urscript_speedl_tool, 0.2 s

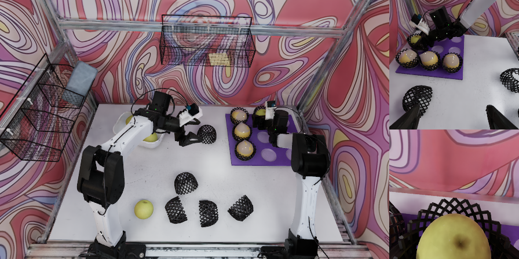R 374 832 754, -11 38 92, 99 0 12, 89. L 32 665 518, 89 45 9, 11 -2 -99, 81. Camera 886, 2 78 62, 100 -3 0

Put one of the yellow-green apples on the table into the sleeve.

speedl(in_tool([-0.033, 0.000, 0.010, 0.00, 0.00, 0.00]), a=5) # right
rq_move(45) # right
speedl(in_tool([-0.078, 0.063, -0.043, 0.16, -0.40, -0.32]), a=5) # left
rq_move(39) # left
